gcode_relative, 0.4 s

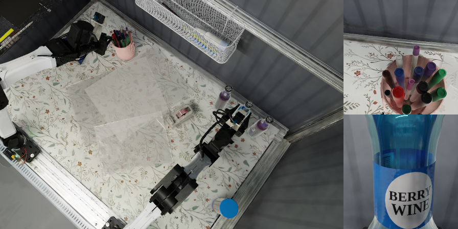R 672 -370 122, 100 -2 0, -2 -100 0, 50. L 563 253 184, 79 10 -61, 12 -99 0, 25. Camera 244 -343 1120, 23 18 -96, 62 -78 0

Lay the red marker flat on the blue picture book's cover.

T1 G91 G1 X-9.5 Y0.0 Z9.1 A-0.1 B-0.7 C0.0 S75.9
T2 G91 G1 X16.3 Y2.4 Z-10.4 A-0.1 B1.9 C0.3 S23.7
